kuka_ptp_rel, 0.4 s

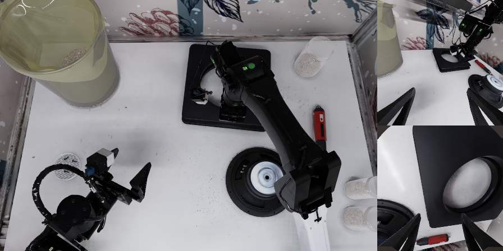R joints 25 139 134 -80 5 -60, 452 -111 102, 12 -3 -99, 99 -11 13, 77. L joints -29 44 19 9 0 -14, 271 151 197, 84 -46 -29, -41 -88 23, 95. Camera 147 2 848, 31 1 -95, 0 -100 -1

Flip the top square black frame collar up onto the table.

R: PTP_REL {A1 -0.04, A2 1.51, A3 -1.90, A4 1.65, A5 -1.24, A6 0.00}
R: GRIP(75.6)
